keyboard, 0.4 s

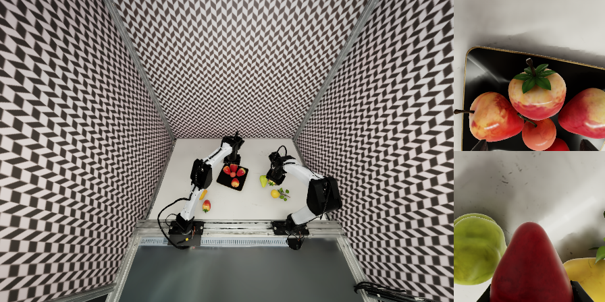R 302 805 380, 0 100 -1, 78 -1 -63, 47. L 35 779 510, 7 99 10, 98 -5 -19, 66. Camera 882, -1 78 63, 100 1 0

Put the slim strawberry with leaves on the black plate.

R> a10 r10 w4 i1 q8 j1 x3 L> a26 r3 s42 k2 q3 j1 x1
